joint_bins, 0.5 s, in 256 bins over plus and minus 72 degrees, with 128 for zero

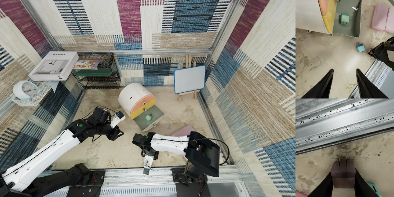R joints 62 94 52 -49 -4 -102, 106 -74 16, -9 1 -100, 26 97 -2, 42. L joints -34 67 57 -49 14 7, 221 110 168, 26 -48 -84, -72 -67 16, 51. Camera -42 -62 800, 63 -1 -78, -3 -100 -1

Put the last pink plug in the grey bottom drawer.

116 113 145 108 134 136 82 128 128 128 128 128 128 143
